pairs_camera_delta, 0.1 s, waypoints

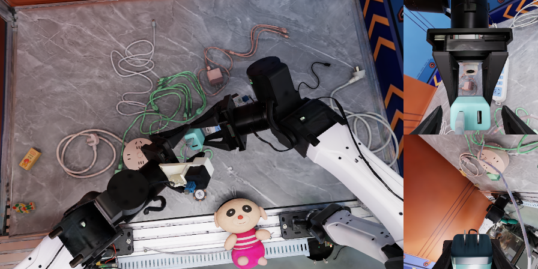R -5 -3 553, -89 25 38, 41 80 44, 39. L -21 17 534, 65 -59 47, 40 80 45, 70. Camera 768, 0 -18 -98

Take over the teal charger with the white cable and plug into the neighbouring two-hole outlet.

R: position x=+0 y=-1 z=+0 rotation rx=+0.3 ry=+0.3 rz=-0.2 grip=-39 | L: position x=+1 y=+0 z=-3 rotation rx=+0.1 ry=+0.2 rz=+0.0 grip=+1
